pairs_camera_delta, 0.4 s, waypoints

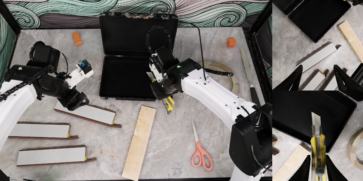R 96 2 829, -11 20 97, 90 -39 18, 36. L -196 13 760, 35 19 92, 65 65 -39, 75. Camera 840, 0 -45 -89

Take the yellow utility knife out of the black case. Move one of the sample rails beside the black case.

R: position x=+15 y=+2 z=-18 rotation rx=+3.6 ry=+9.6 rz=+22.4 grip=-36 | L: position x=-10 y=-29 z=-13 rotation rx=+0.6 ry=-9.9 rz=-21.3 grip=+1
